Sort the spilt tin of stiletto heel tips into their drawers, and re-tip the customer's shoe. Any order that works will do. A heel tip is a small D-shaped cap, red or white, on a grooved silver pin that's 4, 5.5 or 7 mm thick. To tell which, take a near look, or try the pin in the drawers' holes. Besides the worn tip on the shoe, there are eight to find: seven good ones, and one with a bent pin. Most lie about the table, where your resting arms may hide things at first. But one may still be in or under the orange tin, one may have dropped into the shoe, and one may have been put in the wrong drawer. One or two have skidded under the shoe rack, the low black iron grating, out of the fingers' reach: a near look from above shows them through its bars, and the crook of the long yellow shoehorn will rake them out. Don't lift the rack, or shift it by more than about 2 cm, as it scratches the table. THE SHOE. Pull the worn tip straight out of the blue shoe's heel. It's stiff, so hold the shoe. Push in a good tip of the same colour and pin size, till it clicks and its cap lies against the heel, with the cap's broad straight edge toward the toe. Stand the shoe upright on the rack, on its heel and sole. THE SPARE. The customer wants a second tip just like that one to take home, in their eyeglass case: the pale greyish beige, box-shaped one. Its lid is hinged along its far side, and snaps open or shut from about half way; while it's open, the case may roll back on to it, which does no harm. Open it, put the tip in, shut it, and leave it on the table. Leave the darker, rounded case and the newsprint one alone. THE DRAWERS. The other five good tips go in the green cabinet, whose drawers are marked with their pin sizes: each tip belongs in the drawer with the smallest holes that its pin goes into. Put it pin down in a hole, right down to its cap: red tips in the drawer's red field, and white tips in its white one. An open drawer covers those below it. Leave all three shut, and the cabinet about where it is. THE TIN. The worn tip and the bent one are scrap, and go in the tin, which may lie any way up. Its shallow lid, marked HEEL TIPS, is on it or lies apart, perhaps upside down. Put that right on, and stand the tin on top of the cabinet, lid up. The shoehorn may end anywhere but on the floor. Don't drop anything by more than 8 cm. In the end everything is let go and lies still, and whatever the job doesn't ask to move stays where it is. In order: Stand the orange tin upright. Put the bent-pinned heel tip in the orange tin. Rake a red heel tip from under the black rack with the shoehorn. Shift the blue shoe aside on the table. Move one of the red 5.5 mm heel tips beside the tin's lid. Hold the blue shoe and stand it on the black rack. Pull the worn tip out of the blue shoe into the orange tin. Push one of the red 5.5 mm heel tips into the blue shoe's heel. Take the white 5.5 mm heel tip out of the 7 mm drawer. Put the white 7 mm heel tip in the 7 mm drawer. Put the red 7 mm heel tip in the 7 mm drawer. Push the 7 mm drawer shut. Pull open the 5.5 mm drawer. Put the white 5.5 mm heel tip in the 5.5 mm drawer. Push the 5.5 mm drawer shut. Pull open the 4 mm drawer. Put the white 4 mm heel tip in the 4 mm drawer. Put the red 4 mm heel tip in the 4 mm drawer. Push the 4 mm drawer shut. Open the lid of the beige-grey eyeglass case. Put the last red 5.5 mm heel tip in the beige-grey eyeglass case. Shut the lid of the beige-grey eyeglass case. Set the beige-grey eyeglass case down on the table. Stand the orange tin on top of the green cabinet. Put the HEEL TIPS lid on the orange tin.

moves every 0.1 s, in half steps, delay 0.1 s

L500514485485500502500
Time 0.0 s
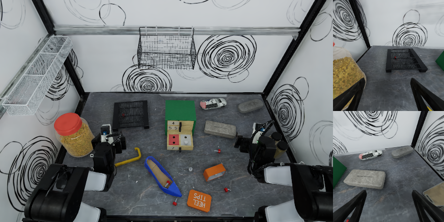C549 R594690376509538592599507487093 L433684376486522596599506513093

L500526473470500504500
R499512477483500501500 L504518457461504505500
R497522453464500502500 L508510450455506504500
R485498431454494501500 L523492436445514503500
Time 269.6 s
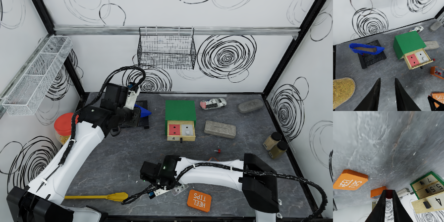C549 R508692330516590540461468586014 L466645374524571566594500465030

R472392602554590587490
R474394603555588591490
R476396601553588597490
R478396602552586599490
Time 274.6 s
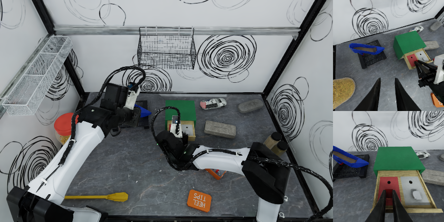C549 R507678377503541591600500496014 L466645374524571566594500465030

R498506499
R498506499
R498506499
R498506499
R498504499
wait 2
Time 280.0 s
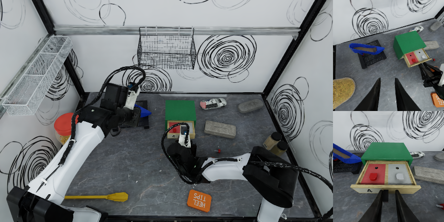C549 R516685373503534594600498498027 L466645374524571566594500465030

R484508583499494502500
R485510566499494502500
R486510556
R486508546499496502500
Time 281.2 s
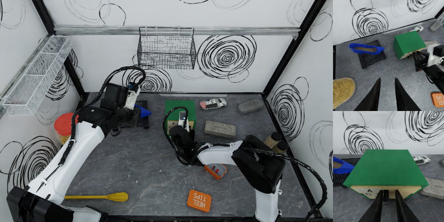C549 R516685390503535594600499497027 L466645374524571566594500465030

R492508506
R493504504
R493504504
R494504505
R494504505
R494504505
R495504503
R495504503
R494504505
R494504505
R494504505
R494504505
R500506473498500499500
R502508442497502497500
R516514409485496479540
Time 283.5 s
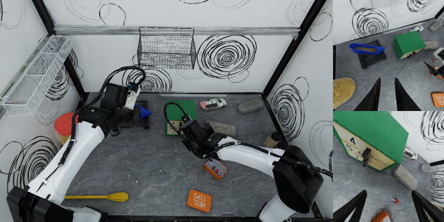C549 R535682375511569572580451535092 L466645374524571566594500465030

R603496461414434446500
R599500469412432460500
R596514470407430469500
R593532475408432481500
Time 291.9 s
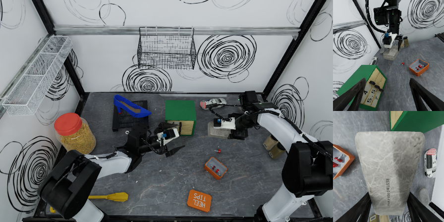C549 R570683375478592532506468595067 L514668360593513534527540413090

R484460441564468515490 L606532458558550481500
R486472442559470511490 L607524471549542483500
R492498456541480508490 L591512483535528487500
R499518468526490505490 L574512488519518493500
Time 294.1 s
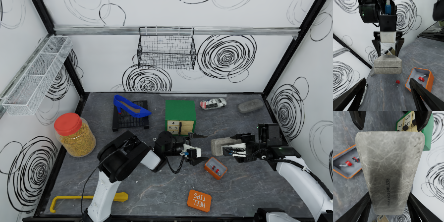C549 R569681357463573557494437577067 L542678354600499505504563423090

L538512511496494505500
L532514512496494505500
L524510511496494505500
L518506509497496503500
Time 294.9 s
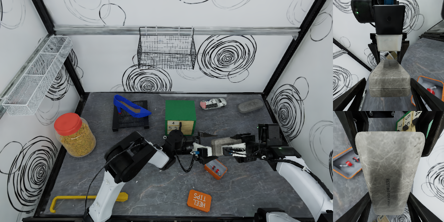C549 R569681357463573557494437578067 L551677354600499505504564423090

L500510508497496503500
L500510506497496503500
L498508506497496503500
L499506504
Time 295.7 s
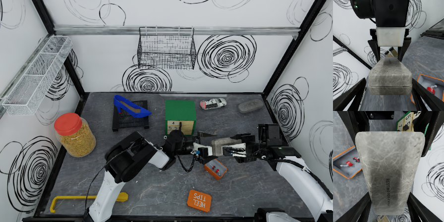C549 R569681356463574557494437578067 L551679355600501507505563422090

L500498500500500500460
L501498498500502500460
L500498500500500500460
L499496502501500498460
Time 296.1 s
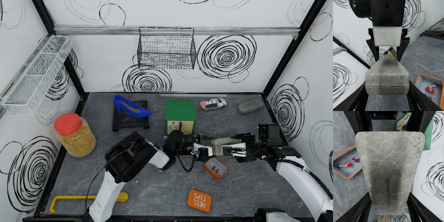C549 R569681357463573557495437577067 L551679355600502507504563422069

L499496502501500498460
L499496502501500498460
L499496502
L499496502
L499496502
L499496502
L499496502
L500496500
L500496500
L500496500
L500496500
L500496500
L500496500
L500496500
L500496500
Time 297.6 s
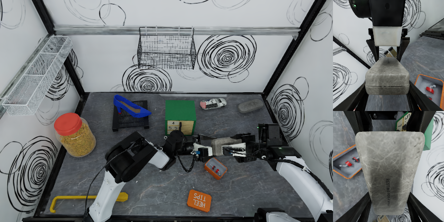C549 R569681357463573557495437577067 L551679355600501507504563422069

R502508486486496498490 L498504499515506505490
R502514473474494495490 L494514498530510511490
R503510470465490492490 L494518500543514517490
R504508472461488491490 L491518508549516518490
R505500474461488491490 L492514514553518520490
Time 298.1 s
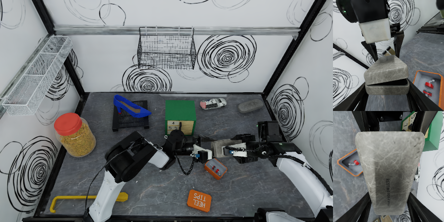C549 R569681354464580548492446584067 L551681354600505503498571430069

R503496476461486491490 L489514516556518521490
R501492475459486490490 L487514515556520523490
R501488475457486490490 L483514516555518525490
R500484479459486492490 L480510517553518524490
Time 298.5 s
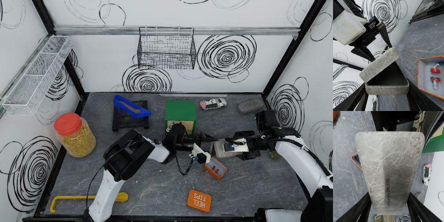C549 R571680354467589532485462591067 L551683357599511496488587453069

R499482481462486493490 L478506517551516523490
R496482484464486494490 L478506517548514522490
R496484486466488494490 L479504515544514521490
R493484496474490497490 L481494515535510516490
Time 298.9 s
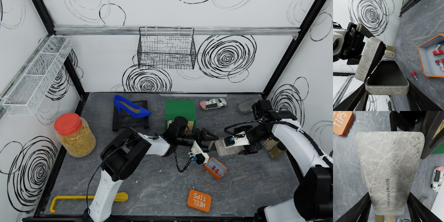C549 R572678355471594515479479595067 L550682360598520494479596479069

R491484508482492499490 L485484516526506512490
R491488504489494501490 L485488508514504510490
R490490499493496502490 L487490502506504508490
R492494493495498503490 L487492496502502507490
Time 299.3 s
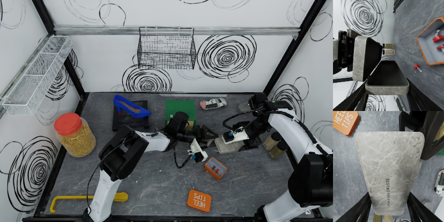C549 R572677356473596507475486596067 L550681363597524494476597494069

R492494493 L487492496500502506490
R491494495 L487492496
R491494495 L487492496
R491496495 L488494497
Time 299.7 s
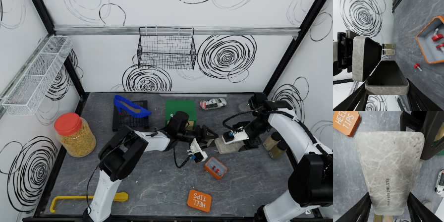C549 R571676356472596506475487596067 L550680362597525494475597495069

R494498498 L490498497
R497502497 L494502498
L496504499
hold
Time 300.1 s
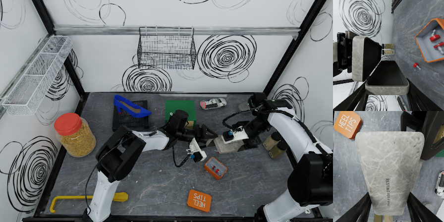C549 R570676356471596505475488596067 L549680362596526494473596495069

hold
hold
R502500499501498498527
R502500499501498498527
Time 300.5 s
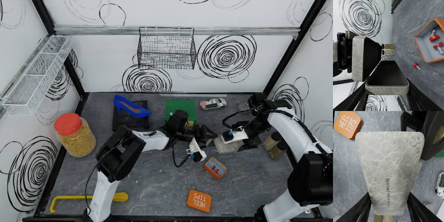C549 R570676356471596504475488596070 L548680362596527493473596495069

R502500501501500498519
R502500507 L508494494
R504500507 L510492495
R504500507 L509492496
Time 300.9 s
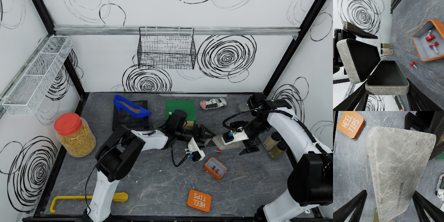C549 R570676355471596503472488595092 L547681363596528493472596492069

R504500507 L506492500
R505500506 L506492500
R503500505 L506494500
R503500505 L504496499
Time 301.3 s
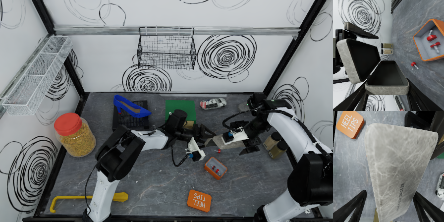C549 R570676355471596503473488596092 L547680363596527493472596493069

R501500504
hold
hold
hold
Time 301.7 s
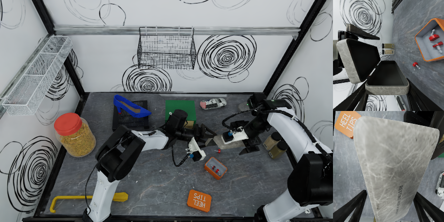C549 R570676355472596504474488596092 L548679363596526493473596494069

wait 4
R509476484494500500500
R518452468487498500500
R530430477493504496500
R537424488498510491500
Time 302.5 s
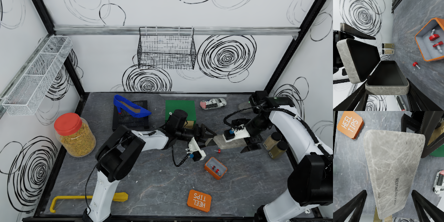C549 R572669356472596506475487596092 L548679363596526494473596494069

R543418504518524480500
R547412518535536473500
R542412512544542469500
R536406513553540470500
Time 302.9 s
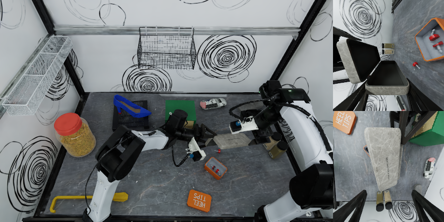C549 R577658358482597519484478596092 L548679363596526494473596494069

R518428501540528478500
R507454490525516485500
R516472494505514497460
R525478501490514505460
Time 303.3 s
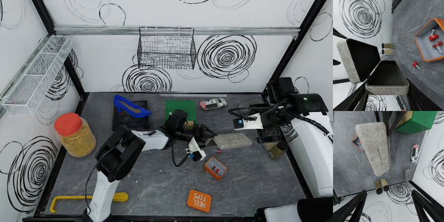C549 R580647356495592538492462592083 L548680363596527494473596494069

R513514539478526512460 L488476497465486490490
R494558571467534520480 L476450491433472480490
R466610573463534520490 L448434470402462471490
R451630567467530520500 L428414456390460463490
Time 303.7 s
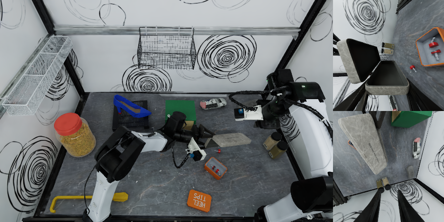C549 R582649364496596529506471596035 L546680361597524496476593473069

R441632543477526514500 L414398446388462457490
R440634533482522511500 L409396442387466452490
R443642523485518510500 L400408435387472450490
R444646519487516509500 L395418432387478450490
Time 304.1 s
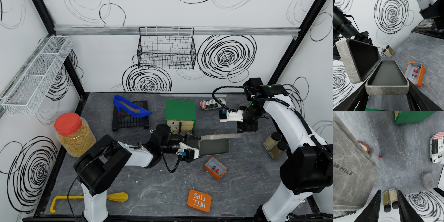C549 R574670370493599514518487598035 L533672349599511504496564423069

R449638510491510508500 L394432429395482453490
R453628503494506507500 L398438428407486454490
R463602491493502504500 L417458442435488464490
R472582481489500503500 L434478456459490477490
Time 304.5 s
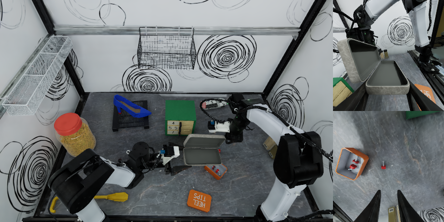C549 R567693369493600505523497597035 L516667334599498511511509401069

R482552484491498502500 L460484480479492486490
R489532488495498503500 L474484495493492490490
R492518491 L484482504500494492490
R492516491 L486486506504492493490
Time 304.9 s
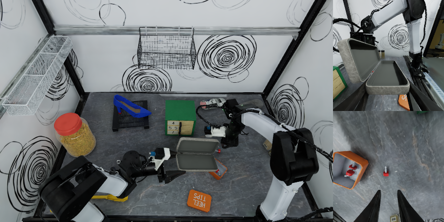C549 R566698368493600504522498597035 L512667331599496512512499401069

R493514490 L486488504504494493490
R493514488 L486488504506494493490
R493512488 L489490503506494495490
R496510493 L493494502
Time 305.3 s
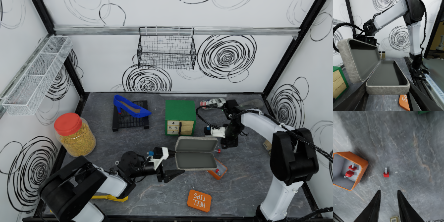C549 R566699367492600503522499598035 L511666332599494514514499401069

R497506497 L498496501
hold
hold
hold
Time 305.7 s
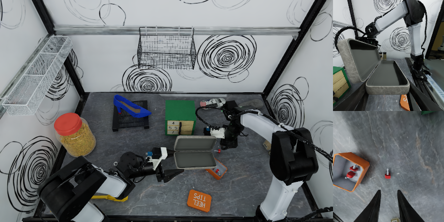C549 R565700367492600502522500598035 L511665332599492515515500401069

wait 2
R495522509504498501500
R491542518508498500500
R489556516506496502500
R490554512504496501500
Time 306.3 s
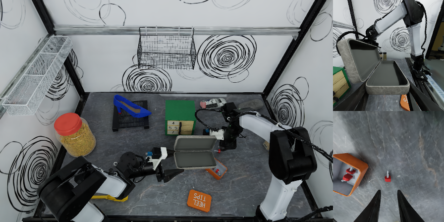C549 R564704367492600502521500598035 L511665332598492515515500401069

R493542510
R494534507504496499500
R495524503502496501500
R496518499500496500500
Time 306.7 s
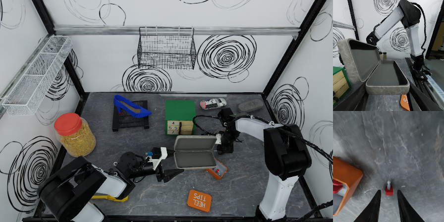C549 R563712366492600501520500598035 L511665332598492515515500401069

R500510500
R499504502
hold
hold
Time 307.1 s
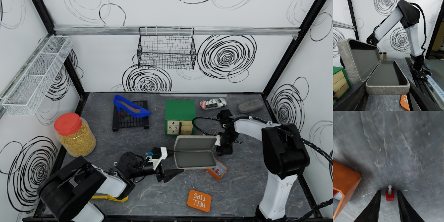C549 R563714366492600501520501598035 L511665332599492515515500401069

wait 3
R499500502500498500494
R499500502500498500494
R500500500500500500488
R500500500498500499488
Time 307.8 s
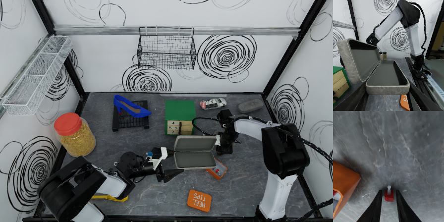C549 R563714367491600502519500598027 L511665332599493515516500401069

R501498498498500499488
R501500498498500499489
R501500496498500499491
R501498496498500499492
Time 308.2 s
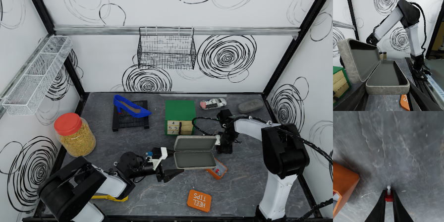C549 R563714367491600502519500598015 L511665332599493515516500401069

R501500496498500499495
R501500496498502499495
R506474481490500497504
R512448466482498497500
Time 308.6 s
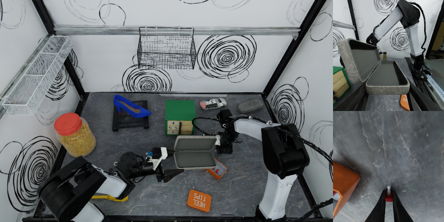C549 R563714366492600501519501598015 L511665332599493515516500401069

R518410474484496499500
R522382488487496502500
R517348492493494508500
R516326488497494512500
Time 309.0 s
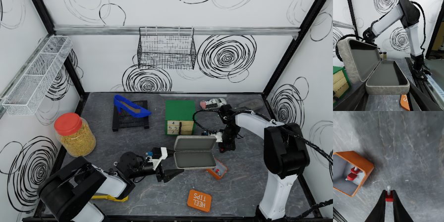C549 R564703364492599491516510598015 L511665332599493515516500401069

R500314471499490516500
R490316455501488519500
R474324453510486524500
R464330458517484526500
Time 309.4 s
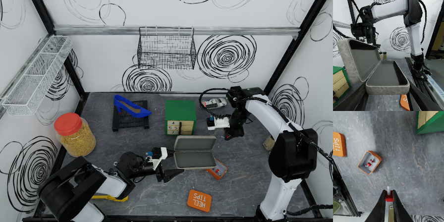C549 R563677365485599493511509599015 L511665332599493515516500401069

R449330481537482530500
R434330504552480534500
R420338481551478538500
R414346458549476539500
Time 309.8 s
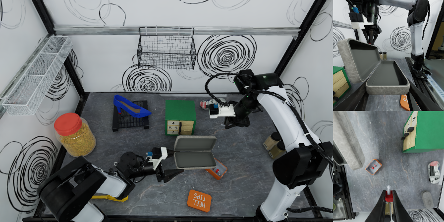C549 R556653365472596508502492600015 L511665332599493515516500401069

R417388415529478536500
R419424386512480531500
R435486373490486520500
R451534375474492509500
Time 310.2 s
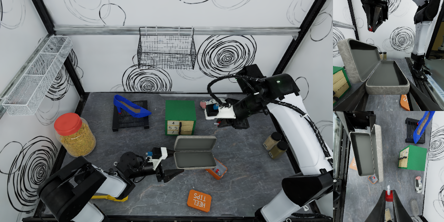C549 R541638348455588513488480597015 L511665332599493515516500401069

R467572407470498502500
R471586437474500497500
R475574472485502500500
R474556495495502503500
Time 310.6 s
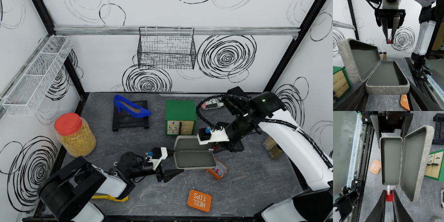C549 R538652333460591492484501599015 L511665332599493515516500401069

R481524509507502506500
R486502513510502509500
R490492514510504509500
R493492510508504509500
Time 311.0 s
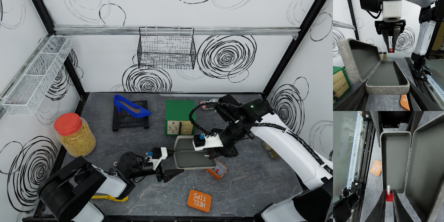C549 R536658333461591490483504598015 L511665332599493515516500401069

R493492508508504507500
R494492507507504506500
R496492505507504506500
R498490501505502506500
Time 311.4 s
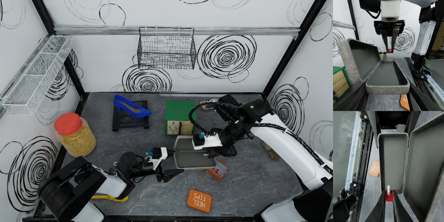C549 R535658333459591491484502599015 L511665332599493515516500401069

R500492500
hold
hold
hold
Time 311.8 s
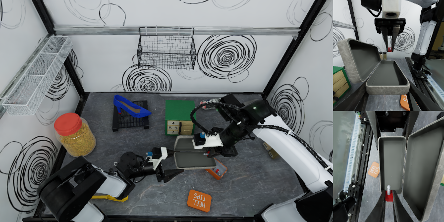C549 R535657333457590493484500599015 L511665332599493515516500401069

hold
R493518510506502500500
R485532523512502501500
R484546518510504501500
R485546516511502499500
R489540509509502498500
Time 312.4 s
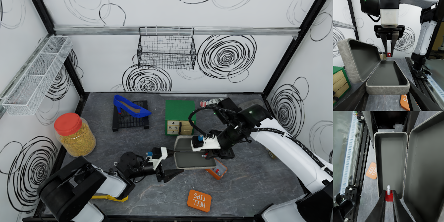C549 R533663334457590494485500599015 L511665332599493515516500401069

R491534508507500498500
R497526503505500497500
R500522500504500495500
R502514501
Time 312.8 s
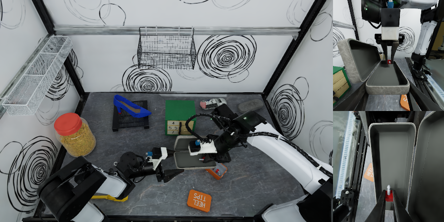C549 R532668333457590494485500599015 L511665332599493515516500401069

R501506502
R503502505
R505502504
R505502504
